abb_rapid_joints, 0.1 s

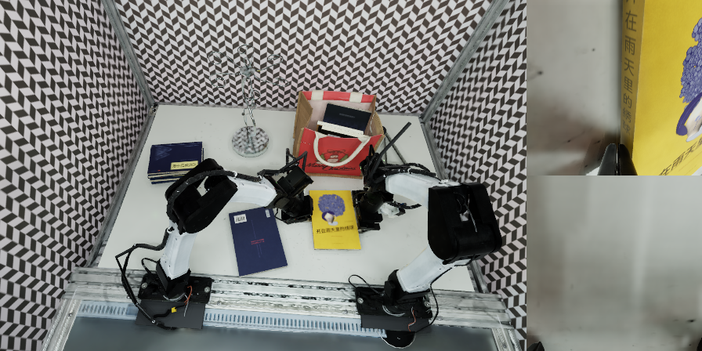R joints 11 94 49 -44 -4 98, 252 -241 14, 0 7 -100, -100 -5 0, 84. L joints -51 114 64 -11 20 -58, 238 -78 12, 2 -57 -82, 3 -82 57, 0. Camera -170 45 867, 55 3 -83, 6 -100 0
T_ROB_R: MoveAbsJ [11.1,93.5,49.4,-44.3,-4.1,98.2], vmax, fine, tool0;
T_ROB_R: g_MoveTo 84.4;
T_ROB_L: MoveAbsJ [-50.9,113.9,64.4,-10.7,19.6,-57.9], vmax, fine, tool0;
T_ROB_L: g_MoveTo 0.0;

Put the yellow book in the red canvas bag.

T_ROB_R: MoveAbsJ [10.8,91.9,48.4,-44.0,-8.3,97.6], vmax, fine, tool0;
T_ROB_R: g_MoveTo 84.5;
T_ROB_L: MoveAbsJ [-50.3,111.4,63.2,-4.4,24.0,-58.5], vmax, fine, tool0;
T_ROB_L: g_MoveTo 15.0;
